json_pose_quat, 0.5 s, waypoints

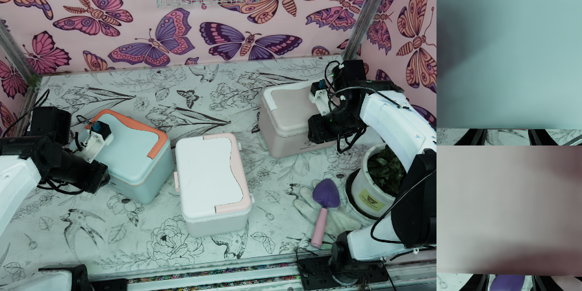R 314 -309 125, 32 6 -95, 17 -99 -1, 43. L 250 256 126, 30 -20 -93, -53 -85 1, 43. Camera -128 5 782, 55 -6 -83, -10 -99 0
{"right": {"position": [0.314, -0.309, 0.125], "rotation": [0.019, -0.983, -0.081, -0.164], "gripper": 0.043}, "left": {"position": [0.250, 0.256, 0.126], "rotation": [0.054, 0.945, -0.271, 0.176], "gripper": 0.043}}

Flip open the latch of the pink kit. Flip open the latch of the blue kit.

{"right": {"position": [0.296, -0.315, 0.135], "rotation": [0.007, -0.994, -0.106, 0.004], "gripper": 0.030}, "left": {"position": [0.254, 0.258, 0.128], "rotation": [0.055, 0.947, -0.258, 0.182], "gripper": 0.030}}
